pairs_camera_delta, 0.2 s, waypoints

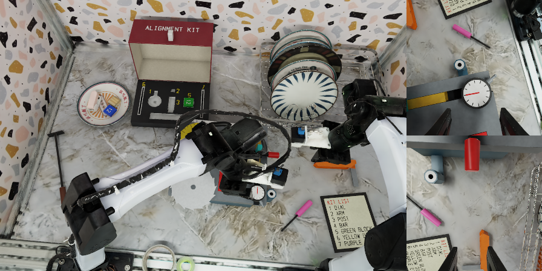R 297 48 780, -27 39 88, 11 -90 43, 32. L 120 125 733, 49 53 69, -30 85 -44, 54. Camera 887, 1 -43 -90

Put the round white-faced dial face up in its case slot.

R: position x=+0 y=+0 z=+0 rotation rx=+0.0 ry=-0.4 rz=-0.2 grip=-1 | L: position x=+13 y=+9 z=+13 rotation rx=-0.1 ry=-0.5 rz=+0.2 grip=+1
